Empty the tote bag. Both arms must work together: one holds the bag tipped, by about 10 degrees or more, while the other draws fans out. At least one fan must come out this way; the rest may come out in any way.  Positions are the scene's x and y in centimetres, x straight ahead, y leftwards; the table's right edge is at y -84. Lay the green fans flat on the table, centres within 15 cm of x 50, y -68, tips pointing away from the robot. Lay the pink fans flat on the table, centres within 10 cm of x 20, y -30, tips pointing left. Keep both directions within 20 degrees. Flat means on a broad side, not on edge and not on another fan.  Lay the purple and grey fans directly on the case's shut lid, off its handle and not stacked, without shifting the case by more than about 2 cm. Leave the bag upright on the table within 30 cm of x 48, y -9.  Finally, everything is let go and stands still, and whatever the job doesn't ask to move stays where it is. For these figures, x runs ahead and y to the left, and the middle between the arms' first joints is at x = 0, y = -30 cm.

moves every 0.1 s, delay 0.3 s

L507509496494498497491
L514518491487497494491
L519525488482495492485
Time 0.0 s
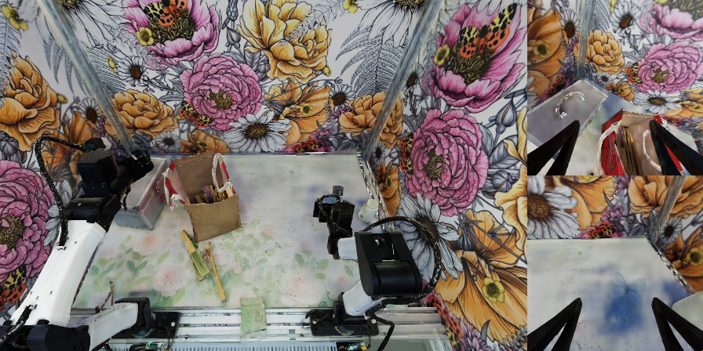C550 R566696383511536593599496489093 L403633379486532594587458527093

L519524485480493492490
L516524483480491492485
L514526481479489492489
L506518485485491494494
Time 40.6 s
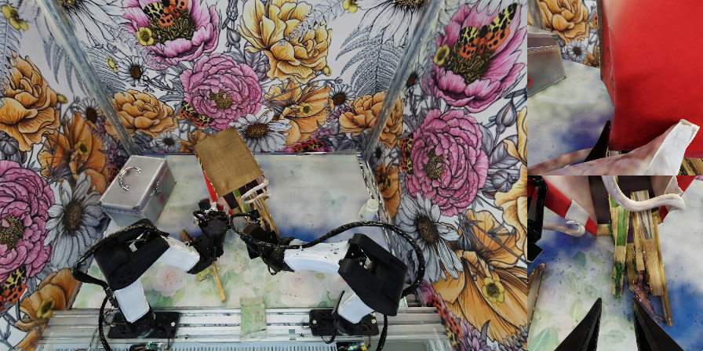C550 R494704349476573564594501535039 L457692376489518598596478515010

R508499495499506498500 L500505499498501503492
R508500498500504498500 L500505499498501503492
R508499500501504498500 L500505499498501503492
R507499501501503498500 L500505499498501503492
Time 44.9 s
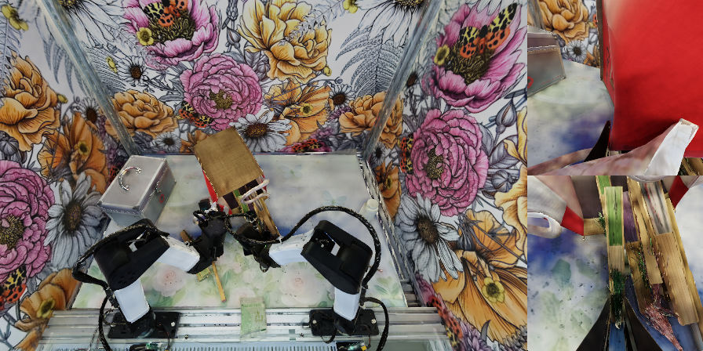C550 R490716356481573566596501526014 L457692376489518598597479515009

R507509495497500496495 L500505499498501503492
R507509495497500496500 L500504499498501503492
R507510494496500496500 L500505499498501503492
R507509494497500496500 L500505499498501503492
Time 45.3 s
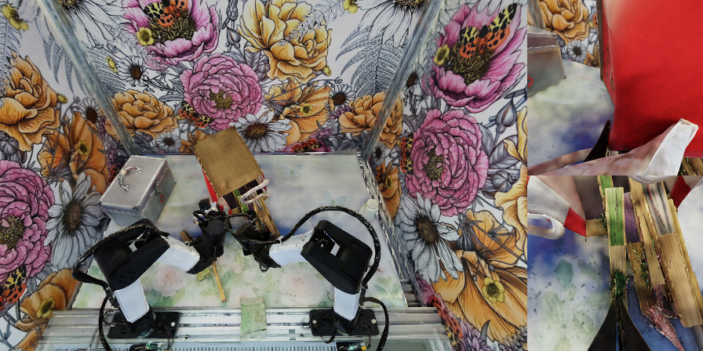C550 R490716356480573566596502527001 L457692376489518598597479515009

R507509495497500496500 L500505499498501503492
R507508495497500496500 L500504499498501503492
R507509495497500496500 L500504499498501503492
R507508495497500496500 L500504499498501503492
R507508495497500496500 L500505499498501503492
R507508495497500496500 L500505499498501503492
R507508495497500496500 L500505499498501503492
R506508495497500496500 L500504499498501503492
R507508495497500496500 L500504499498501503492
R506499496497500496500 L500504499498501503492
R506491496497500496500 L500504499498501503492
R506483497497500496500 L500505499498501503492
R505475497498500497500 L500504499498501503492
R504474492499500499520 L500504499498501503492
R501473491502501501520 L500505499498501503492
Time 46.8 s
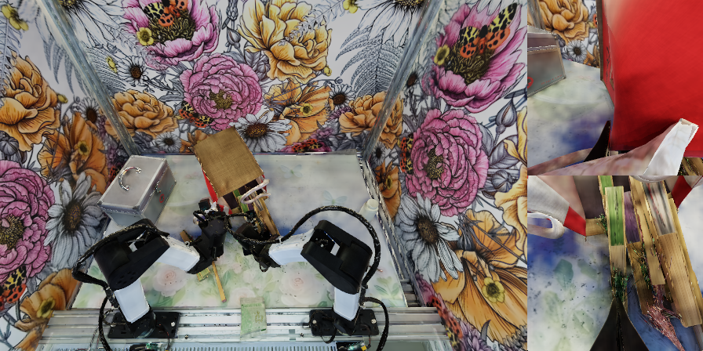C550 R490716356481574565596501527000 L457692376489518598597479515009

R497471492504501504513 L500505499498501503492
R495472496505501505500 L500504499498501503492
R496474497506502506520 L500504499498501503492
R496475499506503506520 L500505499498501503492
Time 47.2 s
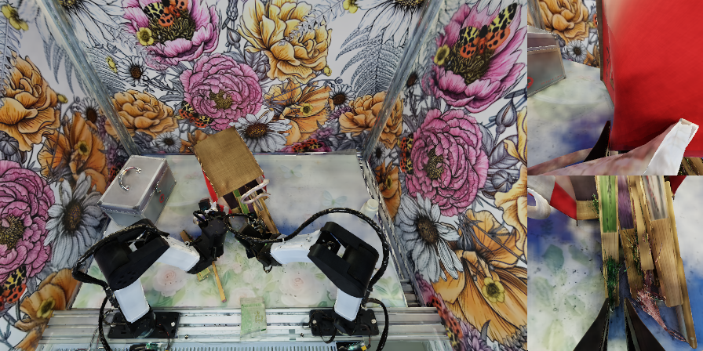C550 R494716352486579560596495528019 L457692376489518598597479515009

R496474498506503506511 L500504499498501503492
R495472499507503507500 L500504499498501503492
R495472500507503507500 L500505499498501503492
R495473501508503507500 L500505499498501503492
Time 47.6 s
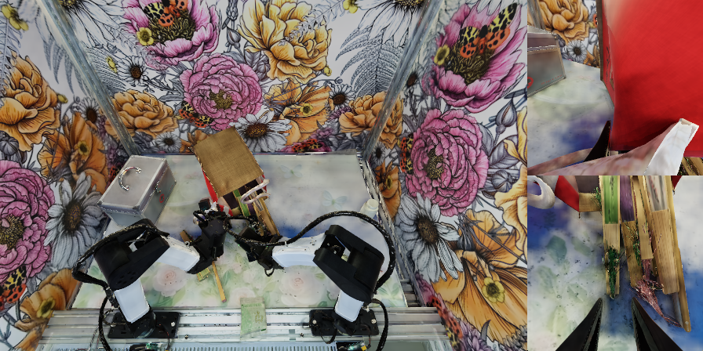C550 R495716348486580558595495530038 L457692376489518598597479515009

R494474504508503506500 L500504499498501503492
R494474506508504506500 L500504499498501503492
R493474508508504507500 L500504499498501503492
R493474509508504507500 L501505499498501503492
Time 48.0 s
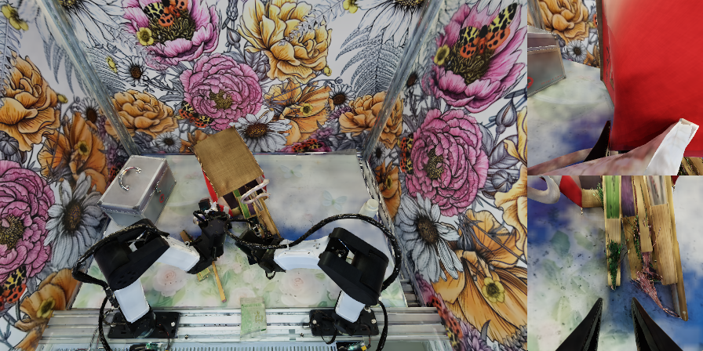C550 R496715346486581558595495530038 L457692376489518598597479515009

R492474509508503507500 L501505499498501503492
R492474509508503507500 L500504499498501503492
R493476508507503506500 L500504499498501503492
R494483507505502505500 L500505499498501503492
